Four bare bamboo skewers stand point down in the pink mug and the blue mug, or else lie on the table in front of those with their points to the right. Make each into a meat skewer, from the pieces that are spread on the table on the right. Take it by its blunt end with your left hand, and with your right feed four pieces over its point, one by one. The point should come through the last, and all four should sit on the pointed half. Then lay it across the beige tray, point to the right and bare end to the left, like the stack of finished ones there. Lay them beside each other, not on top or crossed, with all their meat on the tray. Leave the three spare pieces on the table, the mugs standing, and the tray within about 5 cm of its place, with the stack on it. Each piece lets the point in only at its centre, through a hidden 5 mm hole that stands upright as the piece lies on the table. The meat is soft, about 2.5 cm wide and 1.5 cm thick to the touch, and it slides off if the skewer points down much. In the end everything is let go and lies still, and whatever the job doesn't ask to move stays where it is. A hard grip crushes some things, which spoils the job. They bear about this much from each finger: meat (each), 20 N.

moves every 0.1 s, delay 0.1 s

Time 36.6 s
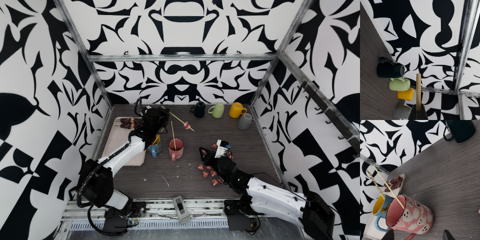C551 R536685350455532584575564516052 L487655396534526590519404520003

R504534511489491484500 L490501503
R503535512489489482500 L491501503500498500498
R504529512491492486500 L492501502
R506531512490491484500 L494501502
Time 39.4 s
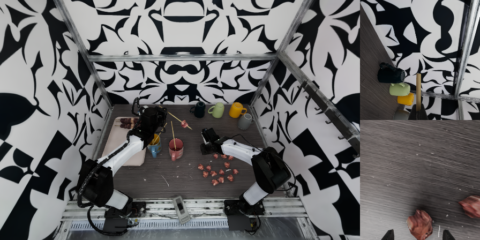C551 R545716366489591539596500528052 L484655397531526591518404521003

hold
hold
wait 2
R499504501501500501495
R499508501501500500495
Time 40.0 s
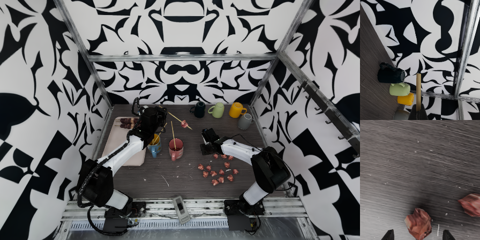C551 R546716366490592538596499528051 L484655397531526591518404521003

R500513501501500500495
R500517500500500500495
R501519499500500500495
R501517498500500501495
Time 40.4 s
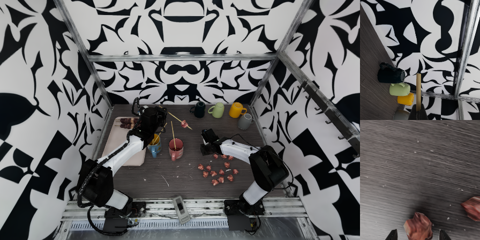C551 R545719366490592538596499527044 L484655397531526591518404521003

R500514499501500501495
R500511499501499501495
R499508500501499501495
R500507499501500501495
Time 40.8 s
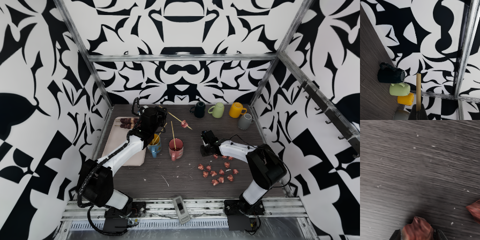C551 R545722366490592539596499527037 L484655397531526591518404521003

R500506498500500501495
R501506497500500500495
R501506497500499500495
R501506497500499500495
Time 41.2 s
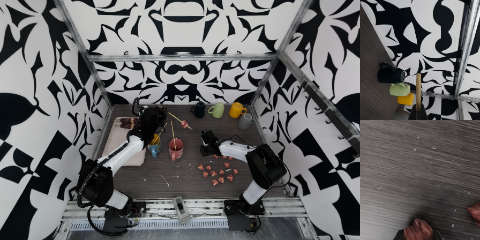C551 R545722366490591539596499527030 L484655397531526591518404521003

R501505497500500500495
R500503499500499500495
R499501500500499500495
R500500500500500500495
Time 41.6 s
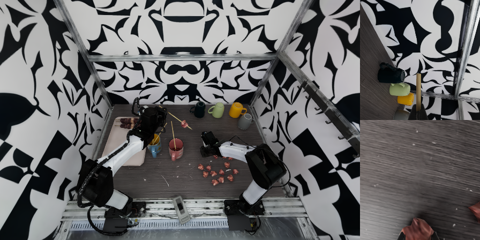C551 R546724366490591539596499527024 L484656397531526591518404521003

R499492499500500501495
R499483499501500502495
R497469497504502507495
R495455496507503512495
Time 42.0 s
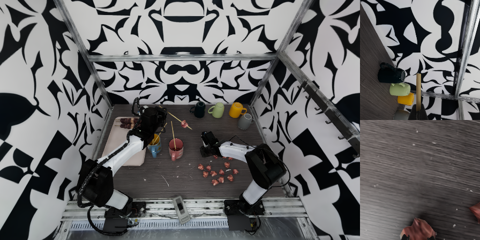C551 R546723365490591539596499527017 L484656397531526591518404521003

R492445495510506518495
R491446493511507521495
R490451491511508523508
R488452492512508524500
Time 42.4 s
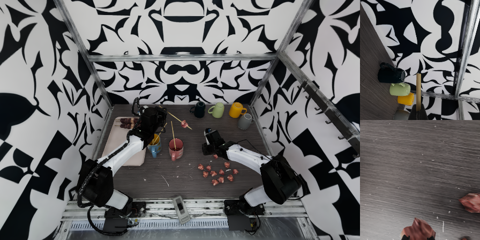C551 R544709364479584550597511523017 L484656397531526591518404521003

R486449494513508525500
R483445496515508526500
R482443495516508527500
R482443495516508528500
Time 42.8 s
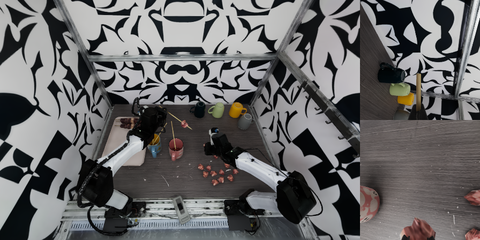C551 R542697361467572561594529517017 L484656397531526591518404521003

R483443495516508528500
R484441496516509528500
R484440497517510527500
R485438497518511528500
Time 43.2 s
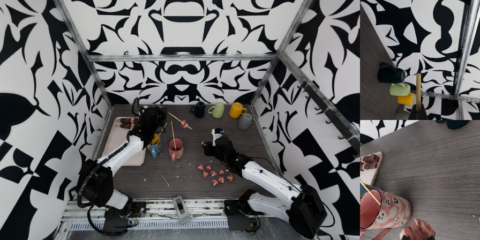C551 R537685358456555571586548516017 L484656397531526591518404521003

R487440498518511528500
R489441499518512529500
R491443500518512529500
R491444500519512530500
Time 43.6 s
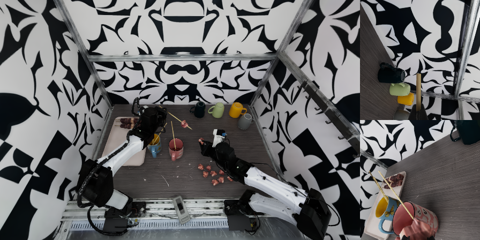C551 R531672356452532582574565517017 L484656397531526591518404521003

R493447501519512531500
R494449502519512531500
R495455503519512531500
R495457502519512532500
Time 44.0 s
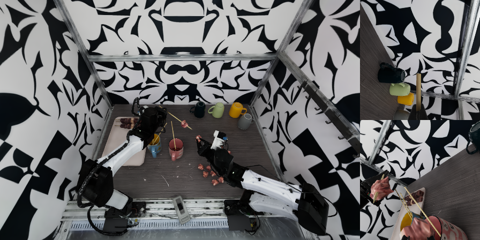C551 R527665355454513588561576521017 L484656397531526591518404521003

R498459501517511529500
R500459500515509526500
R503459500513507523500
R502466499510505518500
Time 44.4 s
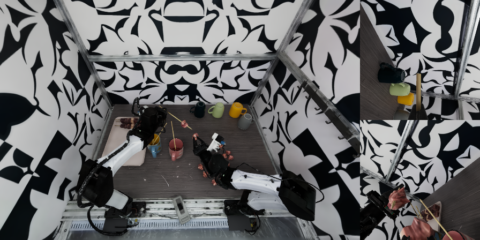C551 R523660356463492592547584526017 L484656397531526591518404521003

R499473499508503512500
R499477498506502509500
R499479498505501507500
R500479498504501506500
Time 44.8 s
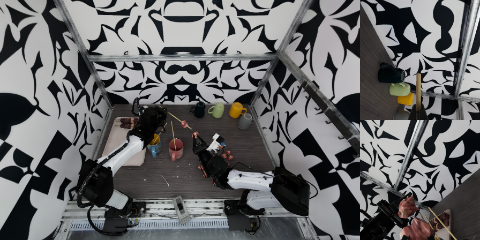C551 R523658357466486593542586528017 L484656397531526591518404521003

R500481499504500505500
R499482499504500504500
R499482499504500504500
R499483499503500504500
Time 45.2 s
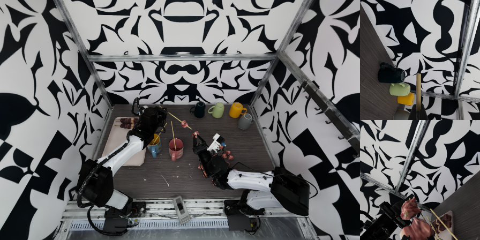C551 R523657357466485593541587529017 L484656397531526591518404521003

R499487499502500502500
R500493499
R501497499
R501498499
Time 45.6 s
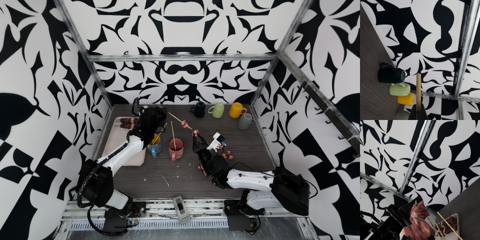C551 R523654357467482593539587530017 L484656397531526591518404521003

R501498499
hold
hold
R499502500
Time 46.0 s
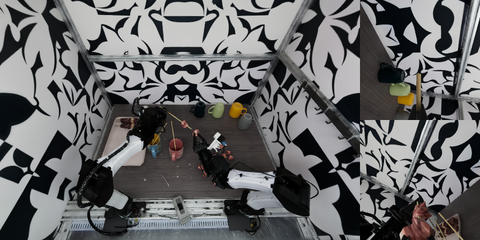C551 R523653356467482593538587531017 L484656397531526591518404521003

R499503500
R499503500
R499502501
hold
hold
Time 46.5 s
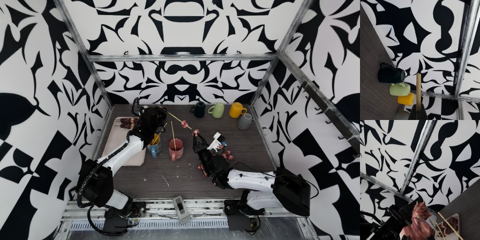C551 R523653356467482593539587531017 L484656397531526591518404521003

hold
R501501501 L501500499
R502501501499502500500 L502500499
R501501501 L505500498500501500498
L508500496
L509500496500503500498
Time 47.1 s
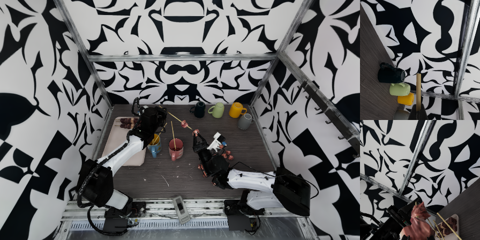C551 R523654356468483593539587530017 L484656397531526591518404521003

L511500495
L511500495
L512500494500503500498
L512500494500503500498
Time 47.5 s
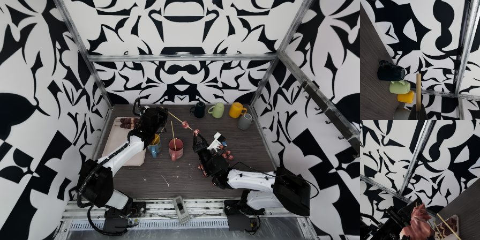C551 R523653356469483593539587529017 L486656396533526591518404520003

L510500495
L511500495500503500498
L511500495
L511500495500503500498
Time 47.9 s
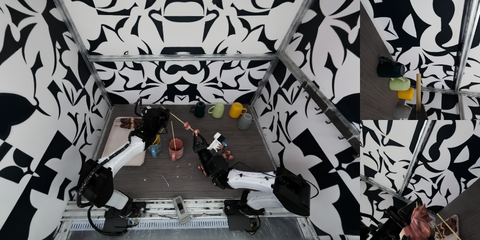C551 R523653356469483593539587529017 L488656395535526590519404520003

L511500494500503500498
L511500494500503500498
L511500494
L511500494500503500498
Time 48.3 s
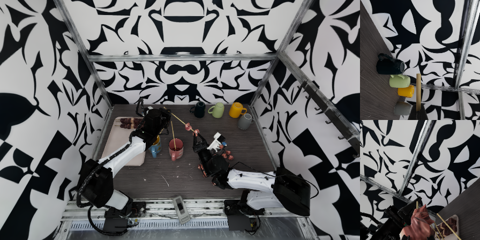C551 R523653356469483593539587529017 L491656394537526589519404520003

L512500494500503500498
L511500494
L511500494500503500498
L511500494
